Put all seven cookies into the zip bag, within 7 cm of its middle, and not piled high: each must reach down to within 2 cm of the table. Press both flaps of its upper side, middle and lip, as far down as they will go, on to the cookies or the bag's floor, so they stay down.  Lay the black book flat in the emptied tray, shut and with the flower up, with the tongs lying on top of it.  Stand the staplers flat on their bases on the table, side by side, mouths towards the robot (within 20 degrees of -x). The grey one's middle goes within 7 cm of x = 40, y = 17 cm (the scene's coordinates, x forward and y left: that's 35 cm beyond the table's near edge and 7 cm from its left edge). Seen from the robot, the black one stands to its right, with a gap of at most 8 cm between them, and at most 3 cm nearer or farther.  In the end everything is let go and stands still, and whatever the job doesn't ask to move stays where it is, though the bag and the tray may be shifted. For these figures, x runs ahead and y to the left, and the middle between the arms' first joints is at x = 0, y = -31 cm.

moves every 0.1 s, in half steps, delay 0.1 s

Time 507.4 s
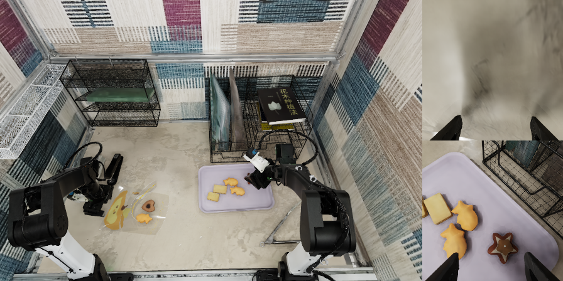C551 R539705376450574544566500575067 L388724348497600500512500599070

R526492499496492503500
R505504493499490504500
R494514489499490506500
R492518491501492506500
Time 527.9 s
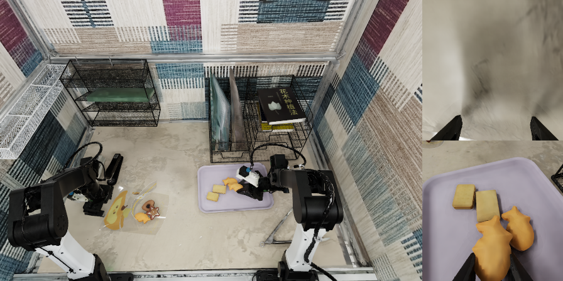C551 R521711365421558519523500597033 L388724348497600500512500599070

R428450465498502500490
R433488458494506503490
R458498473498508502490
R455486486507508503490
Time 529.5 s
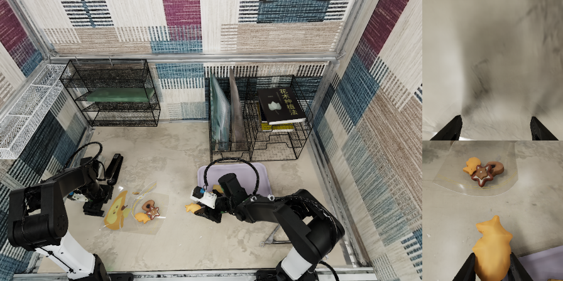C551 R478711338418556511517506598033 L388724348497600500512500599070

R445482500512510512490
R440484493512508512490
R444480492513508514490
R463474509515510514490
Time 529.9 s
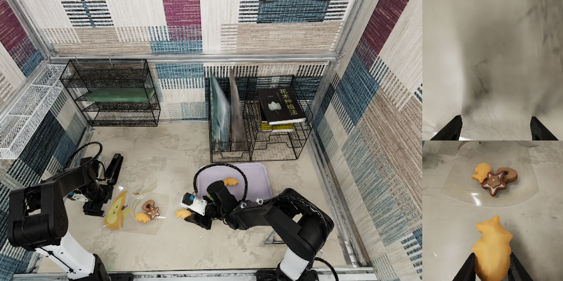C551 R470713333417555511517506598033 L388724348497600500512500599070

R471480522514510512490
R479488528512510512490
R478494526512508510490
R476488525512506512490
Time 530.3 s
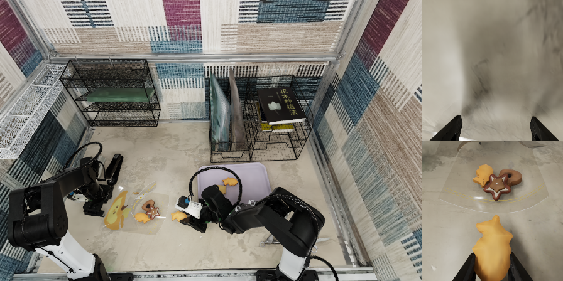C551 R468717334418555513520506598033 L388724348497600500512500599070

R476478525514504512490
R474474525515504514490
R473474528515504514490
R471474528515504514490
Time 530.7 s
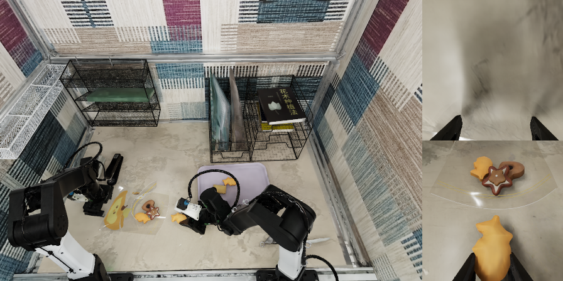C551 R467720333418556513520506598033 L388724348497600500512500599070

R473470528515504514490
R477462527515504514490
R480458526515504514490
R480458526515504514490
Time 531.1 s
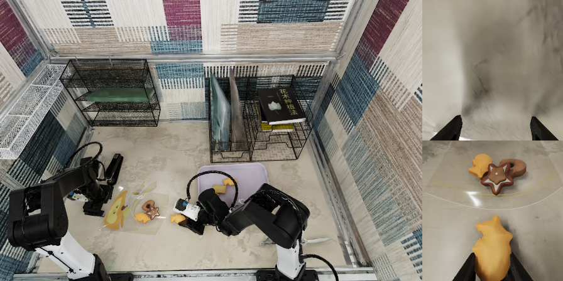C551 R466721334418556513520506598033 L388724348497600500512500599070

R482460526515504514490
R482460524515502514490
R486464521512502512490
R488472514510502508490
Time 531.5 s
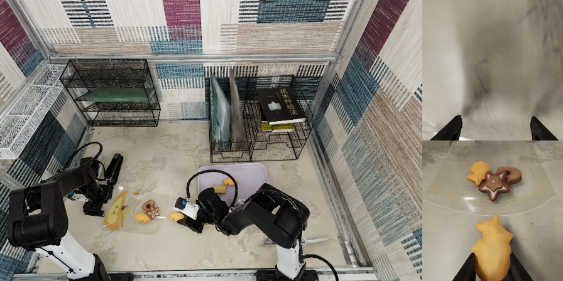C551 R464718336416552516521503598033 L388724348497600500512500599070

R496482509507502505490
R499490504
R500492502
R500494500
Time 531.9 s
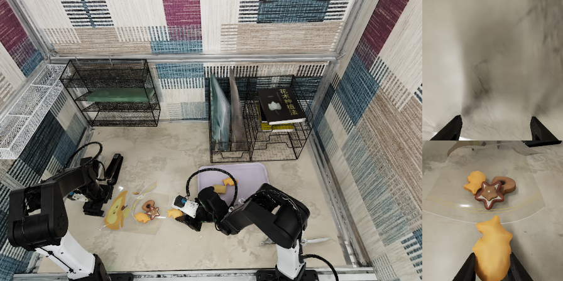C551 R463717337415550518522501598033 L388724348497600500512500599070

R502494500
R502496500
hold
R502504498
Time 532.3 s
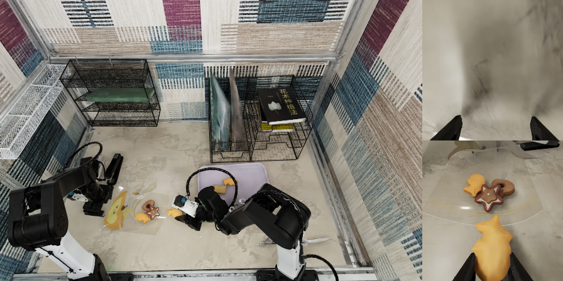C551 R463716337415549519522501598033 L388724348497600500512500599070

R502504498
R502504498
R502504498
R502504498
R502504498
R478522504497498494490
R455538508496498491490
R453540509496498491490
R455552508496500489490
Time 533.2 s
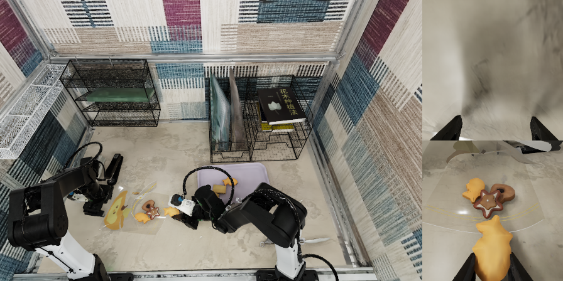C551 R457716339415549518520500598033 L388724348497600500512500599070

R461556507493500487490
R459550510494502491490
R463542507495502493490
R468536504495502493490
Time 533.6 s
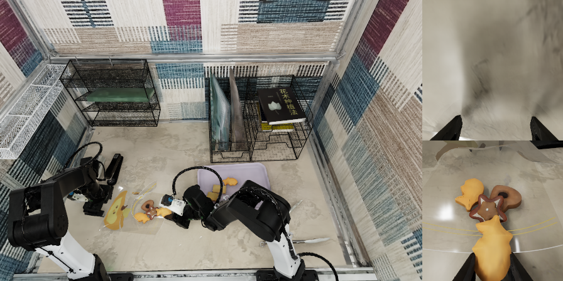C551 R451720340416551517520499598033 L388724348497600500512500599070

R466534502495502493490
R460534503493502493490
R458536504493502493490
R454536505492502491490
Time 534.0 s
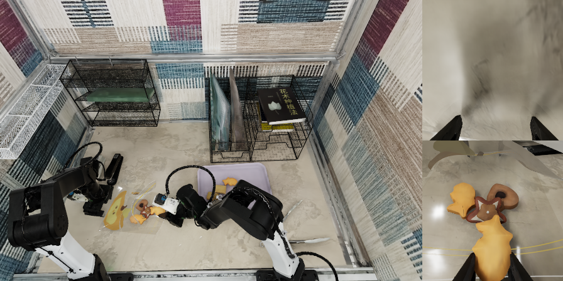C551 R444720342416550518520498598033 L388724348497600500512500599070

R452538505492502491490
R469540500490502490490
R489544494490502490490
R512532486488500492490
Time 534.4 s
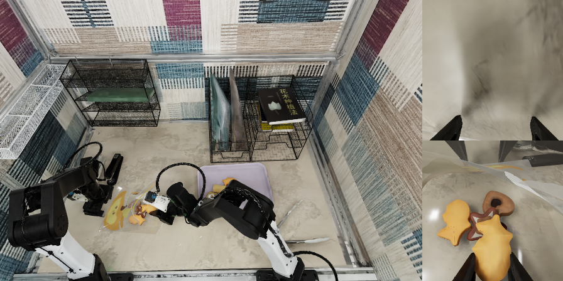C551 R437719344415550518520497598033 L388724348497600500512501599070

R523518479489496494490
R521512461482484501490
R520506443478472510490
R505500440477466517490
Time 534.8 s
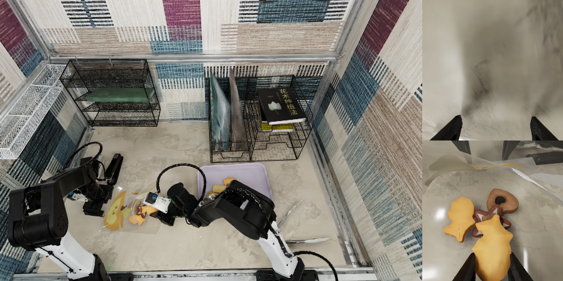C551 R439720339414550509512503599033 L388724348497600500512501599070

R494492444480466522490
R475490464485476519490
R465504478488484512490
R457520490491492506490
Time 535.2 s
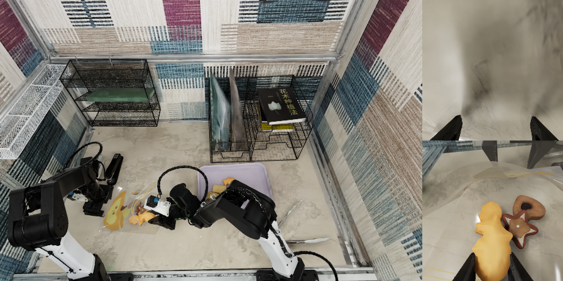C551 R436717335410543498502508600033 L388724348497600500512501599070

R453526497492494501490
R466524492494496501490
R482522491494496499490
R497524493493498497514
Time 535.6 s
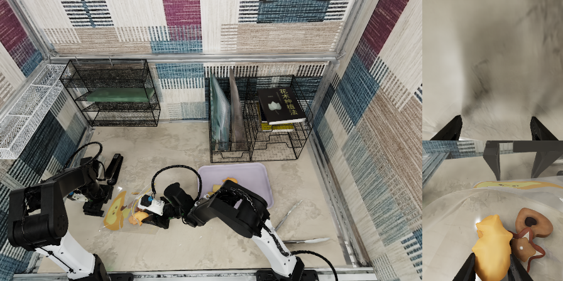C551 R431717335409541497500508600033 L388724348497600500512501599070

R499526494493498497511
R499526494493498497510
R499524494493498497500
R499522494493498497500
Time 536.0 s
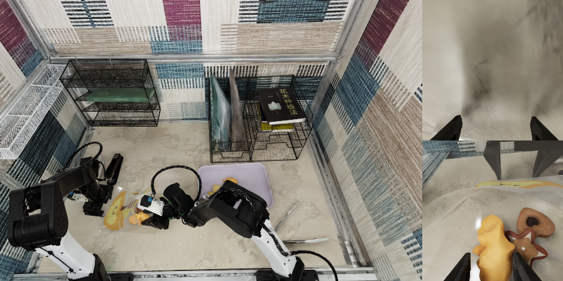C551 R431719335409542496500510600044 L388724348497600500512500599070

R497512496
R514480497
R532458498
R561448499501500496500
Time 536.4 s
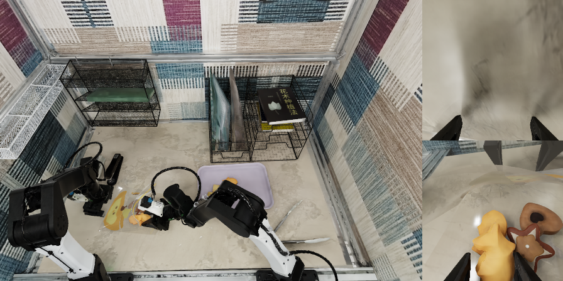C551 R431720334409542494499512599044 L388724348497600500512500599070

R581436497503502493500
R591432505505502493500
R566454504505500495500
R569470499504500491500
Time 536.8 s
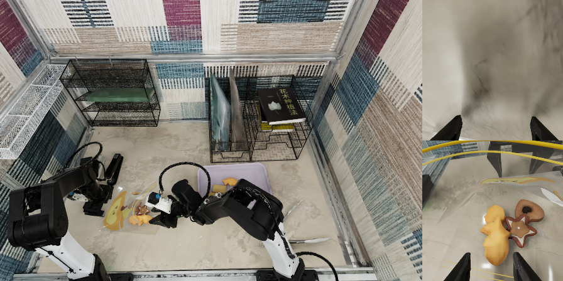C551 R442710335410543496501511599044 L388724349497600500512500599070

R580482495502498487500
R598476492501498486500
R572472495504498491500
R572478507504498491500
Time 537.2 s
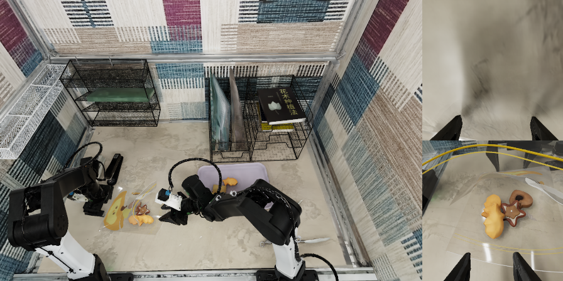C551 R453705337411546498503510599044 L388724349497600500512500599070

R579494512504498489500
R596502515501498486500
R602500526503498485500
R597496527504496487500
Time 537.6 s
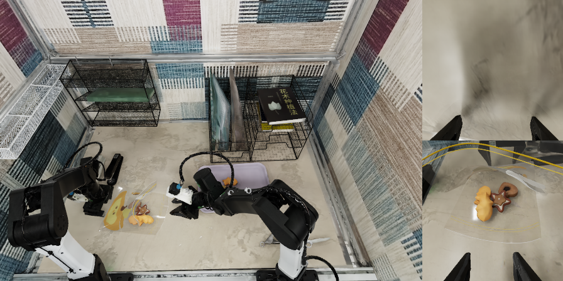C551 R463705342413550500506509599044 L388724349497600500512500599070

R594502523504494487500
R567502508502492489500
R563496509502492491500
R566488516503492493500
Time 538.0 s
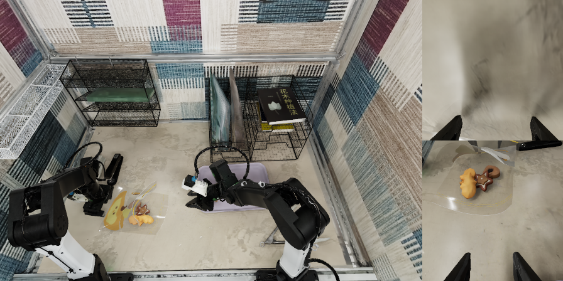C551 R475707347417555501507509599044 L388724349497600500512500599070

R577482528505494493500
R561480521505494495500
R559484513505492493506
R563486511503492493506
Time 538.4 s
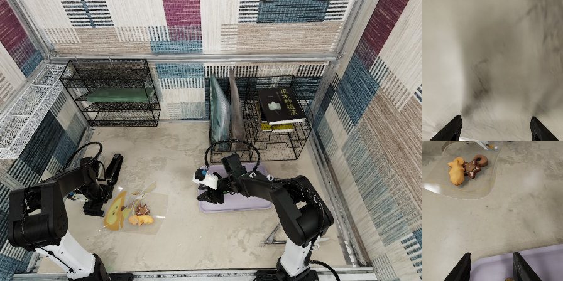C551 R485706354419558503508507599046 L388724349497600500512500599070

R577486520503492493500
R564490515501494494500
R561494509501492494500
R562504507497492493500
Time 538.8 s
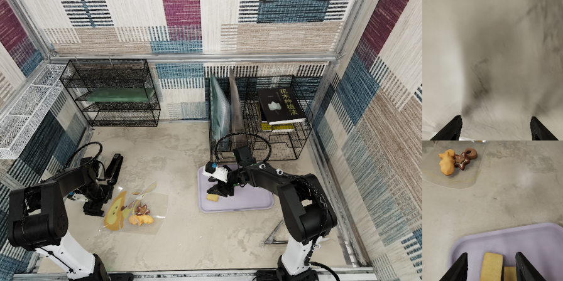C551 R494704361420560506509503600049 L388724349497600500512500599070

R576506514496494491500
R563506509495496493500
R560506503495492493500
R562506503492492491500
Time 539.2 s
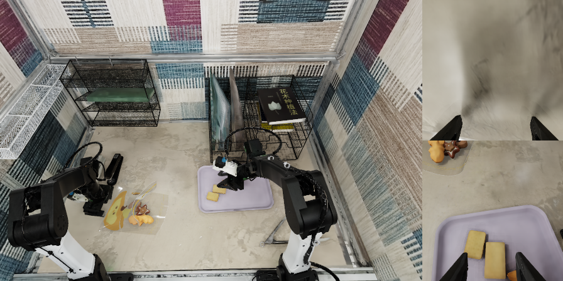C551 R504704367423563507510501599049 L388724349497600500512500599070

R574504515492492491500
R560504503493494493500
R559504501493494493505
R556506494491494494505
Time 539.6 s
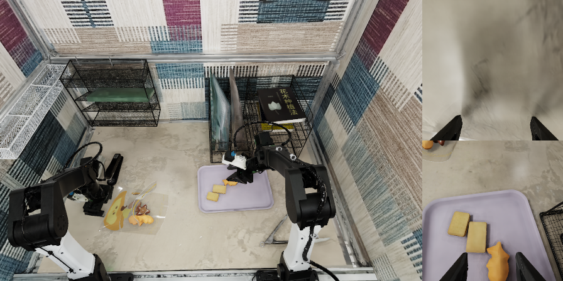C551 R514704373425565509510499599051 L388724349497600500512500599070

R560504503493494493500
R560506503493496493500
R541506488491496494500
R520518478489494496500
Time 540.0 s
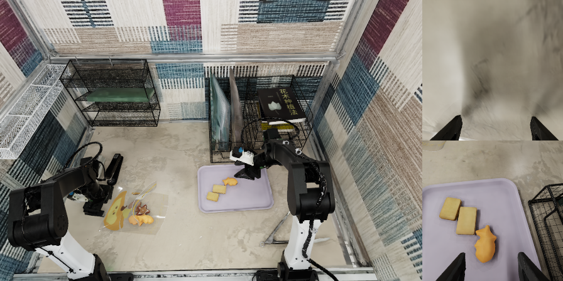C551 R522704378426567509510497599054 L388724349497600500512500599070

R509528474489496496500
R506534477489496496500
R506534479489498498500
R506534477491498498500
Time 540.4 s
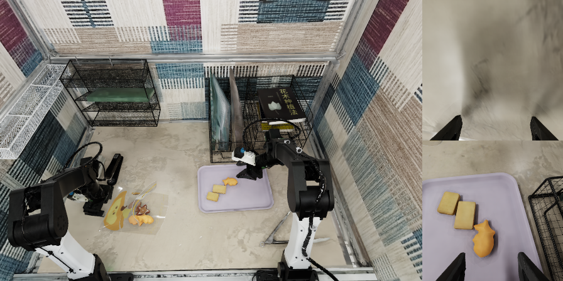C551 R523707379426567508509497600054 L388724349497600500512500599070

R506534477491498498500
R507534474489498498500
R506534477489498498500
R507530474489498498500
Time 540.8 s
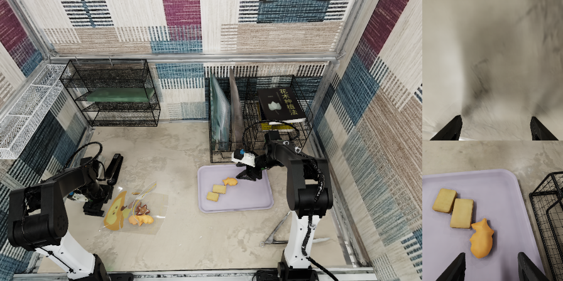C551 R523709379426567508509497600054 L388724349497600500512500599070

R507522472489498498500
R507518472489498498500
R505516473489498498500
R505516473489498498500
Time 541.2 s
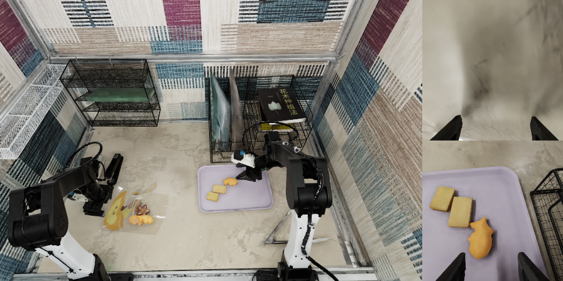C551 R523710379426567508509497600054 L388724349497600500512500599070

R507516472489498498500
R505514473489498498500
R504510479491498498500
R501504486493500497500
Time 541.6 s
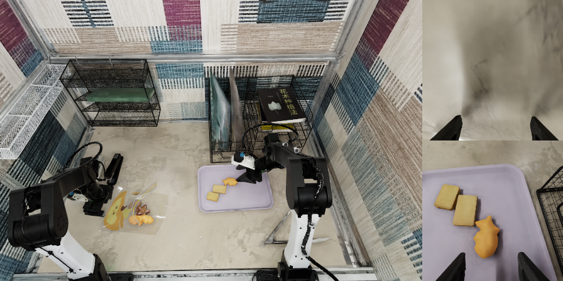C551 R523712376427568505507500600054 L388724349497600500512500599070

R501502494
hold
hold
hold
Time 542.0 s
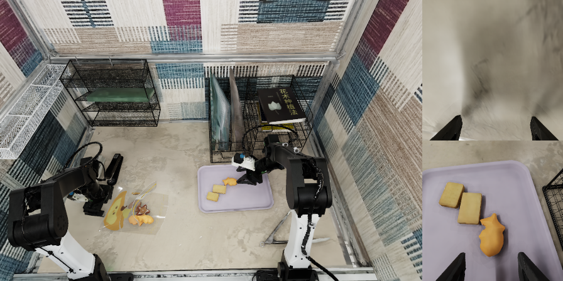C551 R523712376427568504507502600054 L388724348497600500512500599070

hold
R484522503501500516500
R468546504504500532500
R462558505503500538500
R463552511505500538500
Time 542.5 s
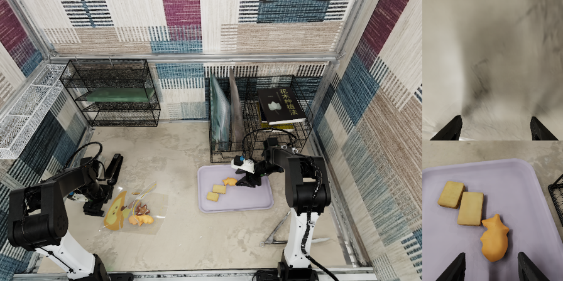C551 R520722373422562502507506600054 L388724348497600500512500599070

R472528524512502530500
R478514526515502524500
R487510519511502514500
R492510512506500509500
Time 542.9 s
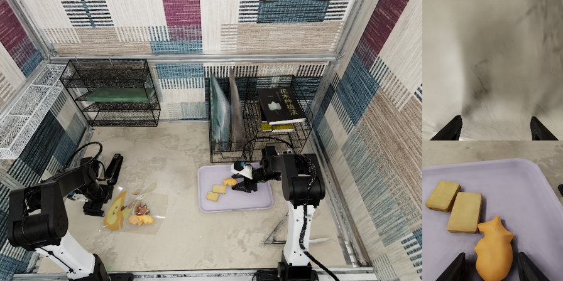C551 R518724375416553505507502600054 L388724348497600500512500599070

R497508507
R499508504
R498508502500502502460
R498508502500502502460
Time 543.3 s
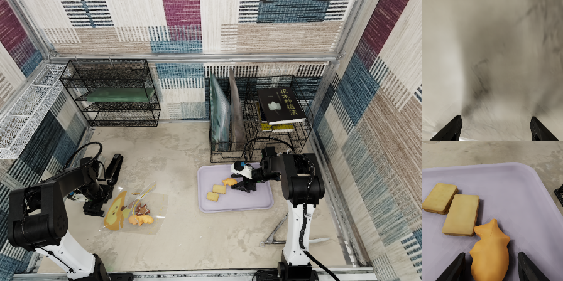C551 R517724376414552506507501600035 L388724348497600500512500599070

R498508502500502500464
R500508502500500498467
R502508500500500498467
R502508500500500498467
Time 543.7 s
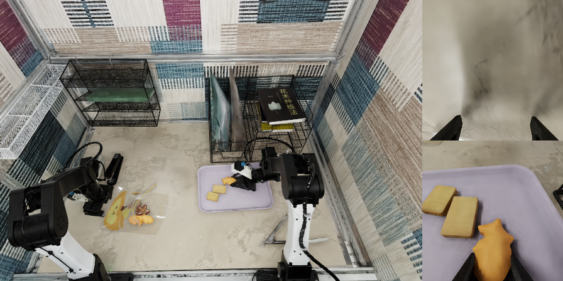C551 R517724376414550506507501600033 L388724348497600500512500599070

R502462500
R502416500
R478382492499502492490
R453350488502506491490
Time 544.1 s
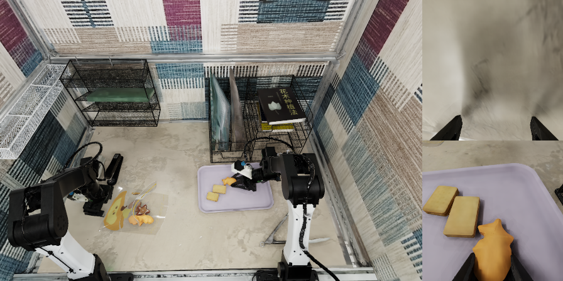C551 R517719375416554505509504600033 L388724348497600500512500599070

R452368495507504497490
R450410481504504501490
R455460468499506504490
R451478456497508505490
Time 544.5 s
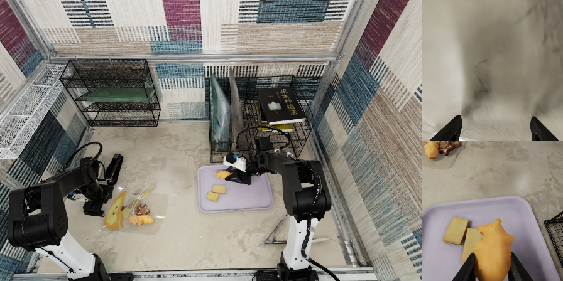C551 R510710372417556506510503599033 L388724348497600500512500599070

R439466458505506507490
R431450466514506510490
R427446471518508511490
R425450469517508513490
